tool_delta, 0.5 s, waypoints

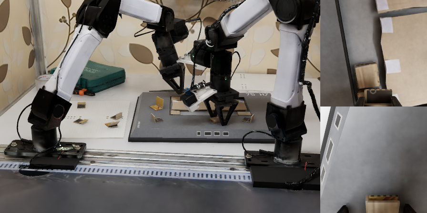R 166 486 1149, 1 100 0, -40 0 91, 52. L 62 462 1330, 32 94 -9, -16 -4 -99, 26. Camera 534, 0 37 93, 100 0 0

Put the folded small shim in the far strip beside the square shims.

R501500502500500500501 L554480507513504489497
